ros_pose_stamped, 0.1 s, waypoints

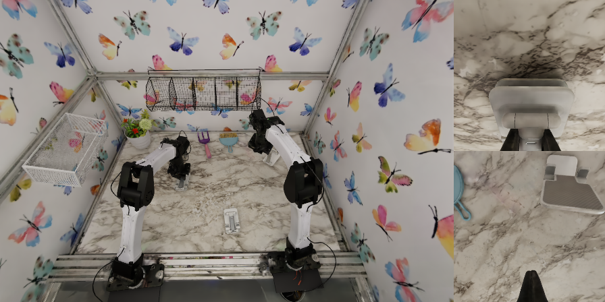R 443 -236 176, 30 -9 -95, -59 -80 -11, 0. L 416 153 35, -1 1 -100, -16 -99 -1, 21. Camera -127 -23 875, 64 -6 -77, -9 -100 0
right_pose: {position: {x: 0.4431, y: -0.2364, z: 0.1756}, orientation: {x: -0.936, y: 0.314, z: -0.160, w: 0.004}}
right_gripper: {position: 0.0000}
left_pose: {position: {x: 0.4157, y: 0.1533, z: 0.0351}, orientation: {x: -0.997, y: 0.081, z: 0.003, w: 0.003}}
left_gripper: {position: 0.0208}

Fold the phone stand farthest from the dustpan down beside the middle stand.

right_pose: {position: {x: 0.4615, y: -0.2822, z: 0.1904}, orientation: {x: -0.914, y: 0.348, z: -0.199, w: -0.063}}
left_pose: {position: {x: 0.4048, y: 0.1566, z: 0.0256}, orientation: {x: -0.996, y: 0.085, z: 0.035, w: 0.007}}
left_gripper: {position: 0.0159}
